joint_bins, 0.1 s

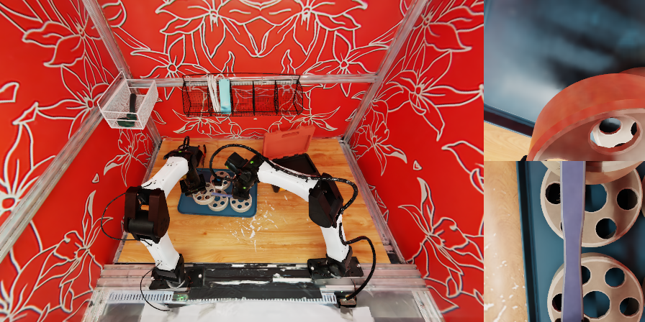R joints 50 118 103 -58 -10 -30, 282 66 113, 5 34 -94, 99 -16 0, 12. L joints -12 101 80 -69 -1 -30, 313 241 98, 0 0 -100, 31 -95 0, 41. Camera -143 45 865, 64 -2 -77, -5 -100 -2

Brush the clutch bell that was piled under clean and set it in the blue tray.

131 133 142 123 129 131 0 128 128 128 128 128 120 57
